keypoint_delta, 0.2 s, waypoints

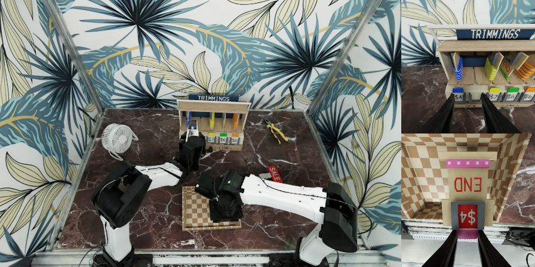R 93 778 242, -2 100 -5, 100 2 7, 31. L -13 722 570, 5 27 96, 100 -1 -5, 44. Camera 879, 2 78 62, 100 -2 0

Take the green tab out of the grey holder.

R505499500516501517495499514 L500500500505500500496500500
